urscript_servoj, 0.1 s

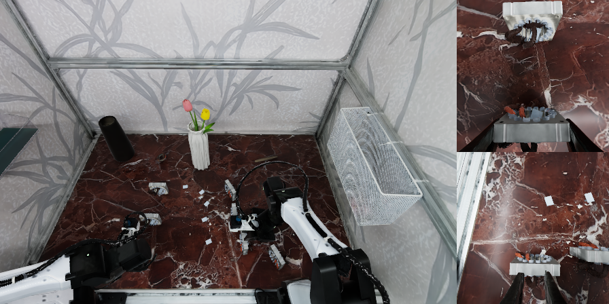R joints 11 76 49 -62 -32 -88, 185 -177 103, -8 54 -84, 99 15 0, 24. L joints -64 53 31 -51 -26 -59, 139 179 74, 48 -2 -88, -3 -100 1, 67. Camera -102 -110 867, 64 -1 -76, 0 -100 1
servoj([0.1961, 1.3249, 0.8561, -1.0871, -0.5660, -1.5313]) # right
rq_move(191) # right
servoj([-1.1208, 0.9215, 0.5351, -0.8935, -0.4476, -1.0346]) # left
rq_move(73) # left

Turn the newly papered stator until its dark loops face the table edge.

rq_move(188) # right
servoj([-1.1192, 0.9250, 0.5208, -0.8673, -0.5084, -1.0321]) # left
rq_move(183) # left
